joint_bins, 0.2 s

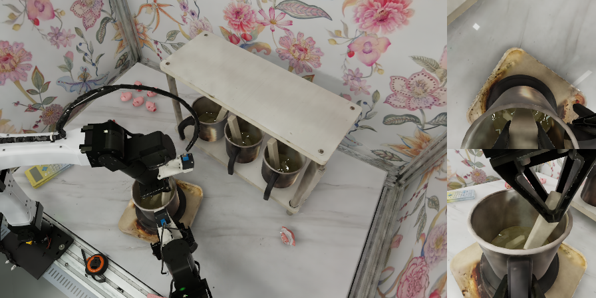R joints 52 66 13 36 -3 -1, 201 -30 130, 53 80 -30, 83 -55 0, 18. L joints -49 101 92 -62 -3 -5, 270 10 168, 25 -20 -95, -69 -72 -3, 23. Camera 51 -301 880, 47 28 -84, 51 -86 0

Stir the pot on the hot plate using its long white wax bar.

128 128 128 128 128 128 0 133 102 92 162 134 128 0
